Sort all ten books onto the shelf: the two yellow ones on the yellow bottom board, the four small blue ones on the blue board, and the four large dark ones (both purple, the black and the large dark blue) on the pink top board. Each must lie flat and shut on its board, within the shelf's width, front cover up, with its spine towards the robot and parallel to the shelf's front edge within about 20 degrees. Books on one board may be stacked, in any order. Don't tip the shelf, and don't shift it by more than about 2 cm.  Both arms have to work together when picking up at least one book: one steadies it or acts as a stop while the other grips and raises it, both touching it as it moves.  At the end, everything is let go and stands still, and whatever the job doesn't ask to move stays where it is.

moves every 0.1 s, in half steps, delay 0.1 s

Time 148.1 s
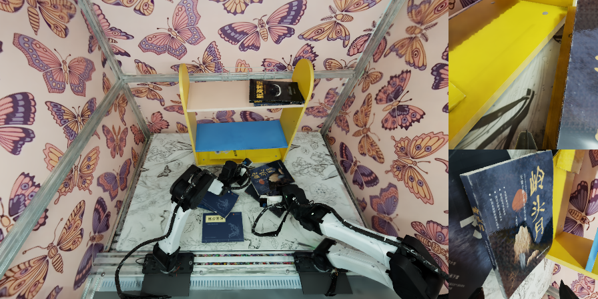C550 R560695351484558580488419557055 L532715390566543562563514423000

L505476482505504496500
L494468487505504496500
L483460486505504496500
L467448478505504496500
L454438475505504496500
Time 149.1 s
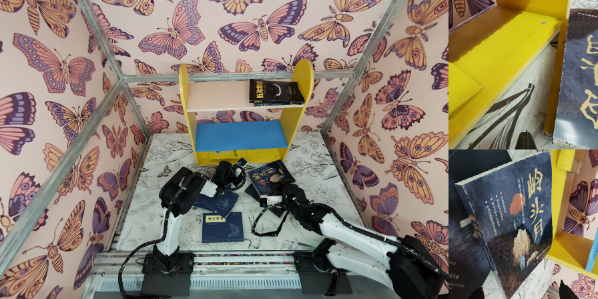C550 R560695351484558580488419557055 L526707385567541562563513423000

L479472481503504499500
L479468484506504499500
L479470484506504499500
L483476486504504501500
L486480488
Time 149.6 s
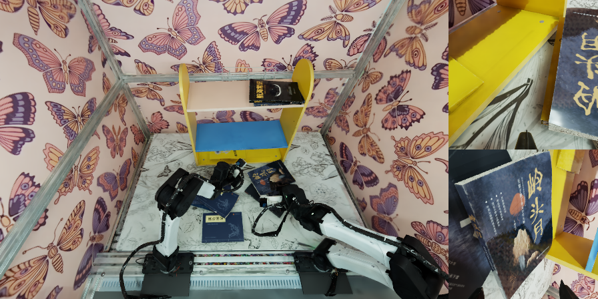C550 R560695351484558580488419557055 L523706382567541562563513423000

L489480491503504499500
L491482492
L491480492504504498500
L490478493504504498500
L492480495504504498500
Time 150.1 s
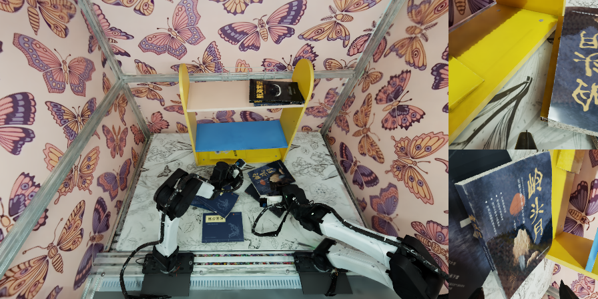C550 R560695351484558580488419557055 L523705382567542561562513423000

L498488496
L501498496
L501504496
hold
hold
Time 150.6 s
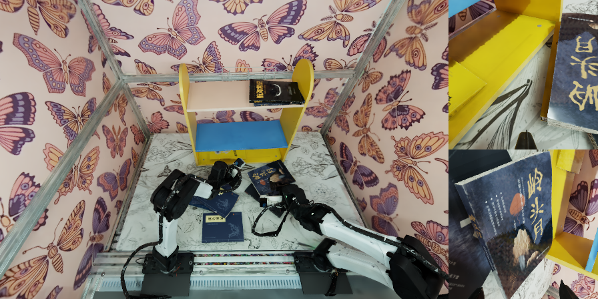C550 R560695351484558580488419557055 L522703381568540561561514422000

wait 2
R524500499500484500500 L510500507493510510500
R549500501500468500500 L518502512488520518500
R569504497501454498500 L527498517483530527500
R561520483496438495500 L530500520482534531500
R516534472492442495500 L526520508476536537500
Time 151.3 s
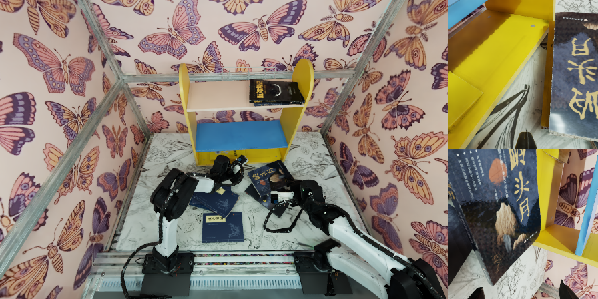C550 R573691355479554581487416552055 L525700384571546554553516417000

R480534468491452496500 L523544498470536542500
R456528469491462499500 L522570495468532541500
R473528475493478500500 L520578494469528537500
R483526482493486500500 L510572488474518526500
R489526483493490500500 L512564489479512517500
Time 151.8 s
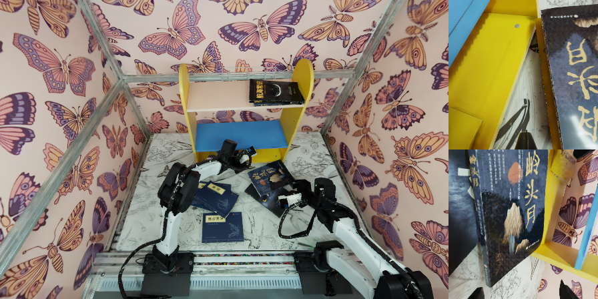C550 R574692353465555575476417550055 L532699390569562537534517408000

R494524487493494500500 L515554491485508512500
R497520491493498500500 L522542503488506507500
R501512496 L522536507492504505500
R501506498 L521530501492502505500
L518532498493502503500
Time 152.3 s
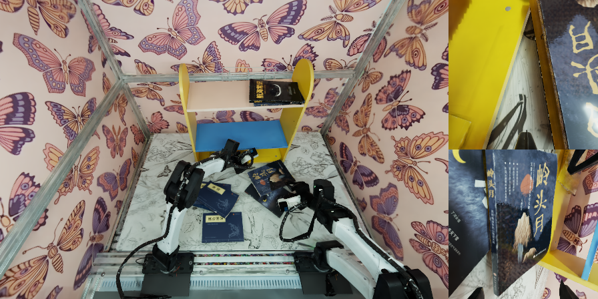C550 R573695351462557572474418551055 L533704391567567532531515406000

L517534499493502503500
L518536502493502503500
L517536506493502503500
L517528504494502501500
L513522502
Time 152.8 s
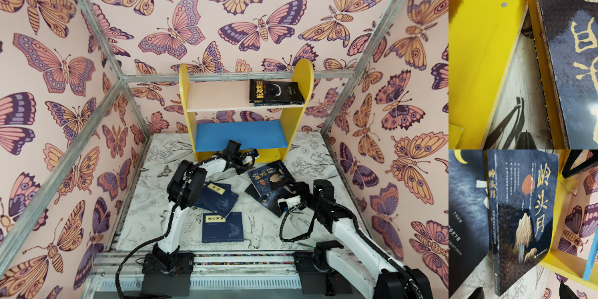C550 R573695351462558572474418551055 L534708392567568531530514406000

L513520499
L513518499
L513518499
L513520499
L510518495
L504514493
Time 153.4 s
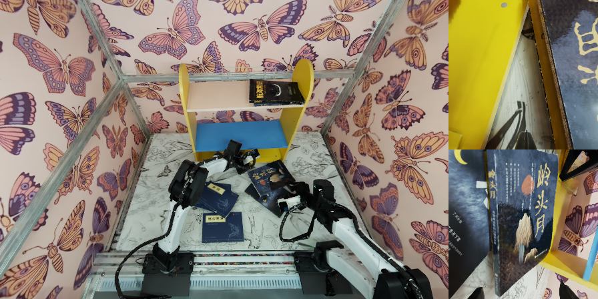C550 R573695351462558572474418552055 L536709392567568530529514405000

L501506496
hold
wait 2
L503500492
L508498481
L510498473
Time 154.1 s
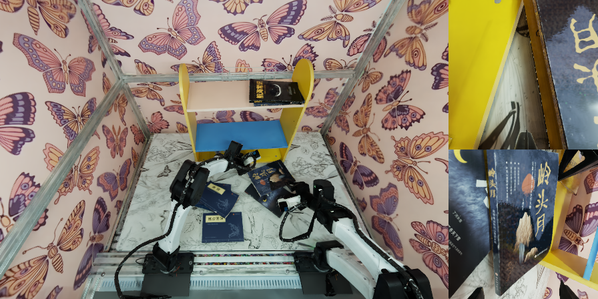C550 R573695351462558572474418552055 L536710391567568529529512405000

L512498467
L509496465
L507484471504496501500
L506482473506496502500
L506482473506496502500
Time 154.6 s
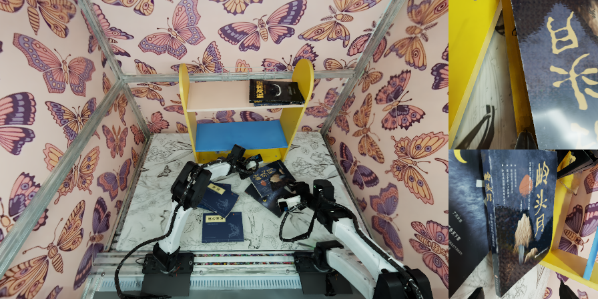C550 R573695351462558572474418552055 L539713386567569526527510404000

L504482476506496502500
L501482479504496501500
L501482479506496499500
L501484479506496499500
L501484479504496501500
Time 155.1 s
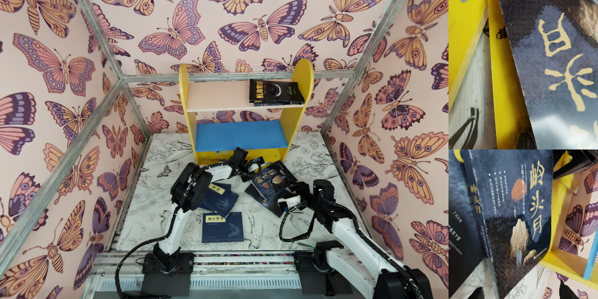C550 R573695351462558572474418552055 L541712382567569527528510405000

L500484486506498502500
L497484491506498502500
L494484491
L494484491
L495484492
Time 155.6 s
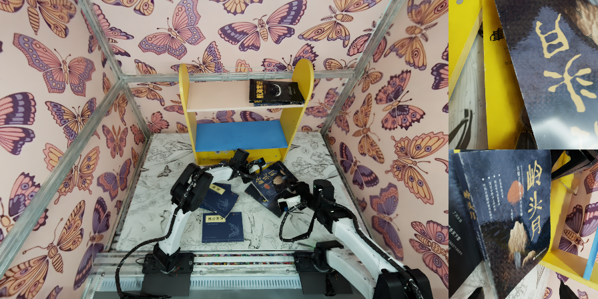C550 R573695351462558572474418552055 L542712380567569527528510405000

L495484497
L499486502
L498490503
L498494506
L498496506
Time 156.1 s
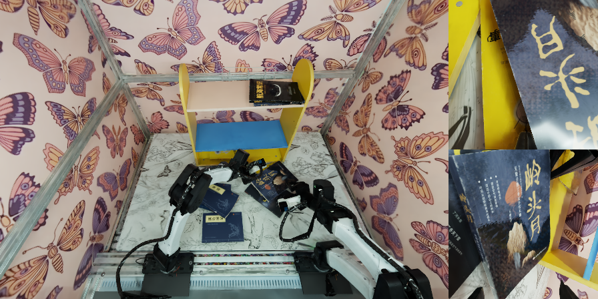C550 R573695351462558572474418552055 L541711379566570528528512405000

L498498506
L499498504
L499498504
L501498503
hold
hold
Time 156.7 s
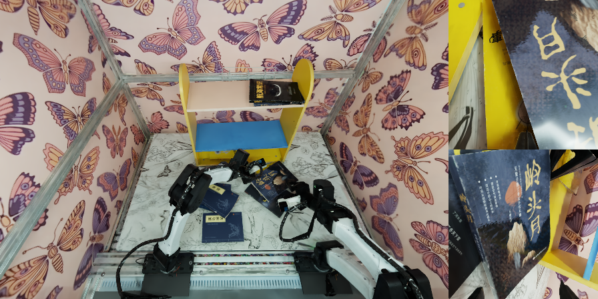C550 R573695351462558572474418552055 L541711379566569529529512405000

R498514503500496500500
R497530505500494500500
R495540508503490499500
R494534513507486500500
R492526519513484502500
R492516526518484502500
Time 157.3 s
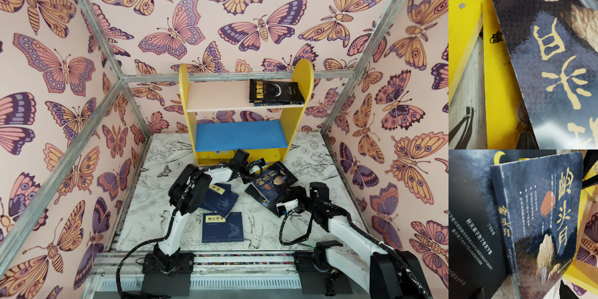C550 R572706349460563566472423557055 L541711379566569529529513405000

R491514525518486502500
R491512525518486502500
R492504526519488503500
R495506523515492503500
R496508514509496501500
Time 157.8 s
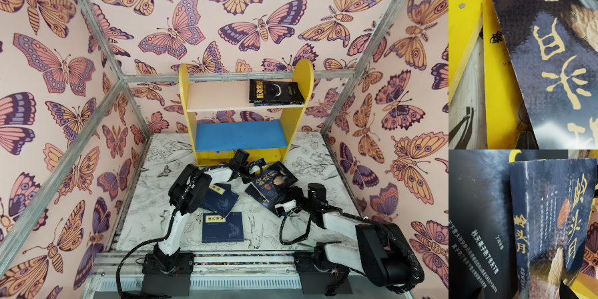C550 R571711353455560566469420551055 L541711379566569529529513405000

R498510506
R493508510
R489508517
R484506525
R483504530
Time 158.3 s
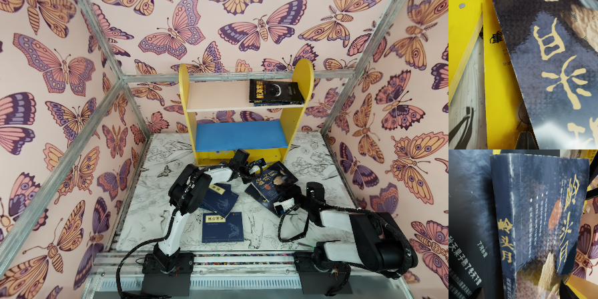C550 R569711356453556568469417546055 L541711379566569529529513405000

R484504532
R485502533
R491502525
R498502518
R501502510498504499460
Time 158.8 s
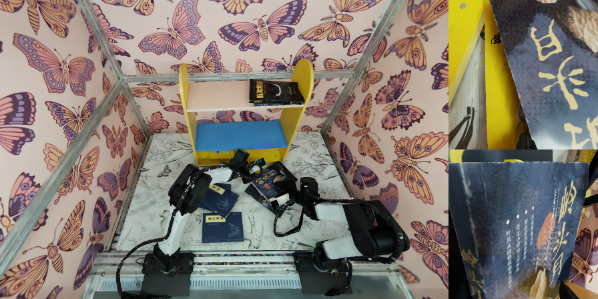C550 R565711361453557567468418547055 L541711380566569530529513405000

R501502510498502499460
R500492512503500499463
R501502503498500499474 L504502491
R504512493492502497476 L508504484496504499500
R505516492491502496477 L508504484494506498500
